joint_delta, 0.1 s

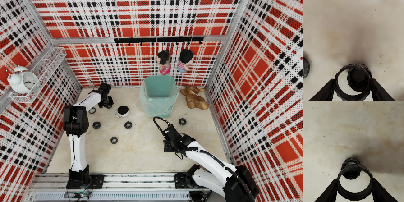R joints 39 58 34 -45 8 30, 184 -189 69, 35 11 -93, 13 -99 -7, 55. L joints -7 129 104 -42 -14 -27, 528 283 46, 39 20 -90, 40 -92 -3, 55. Camera -129 -86 890, 63 1 -78, 0 -100 -2

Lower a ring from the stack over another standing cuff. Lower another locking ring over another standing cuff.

R510502489534509501459 L500483497508519503459
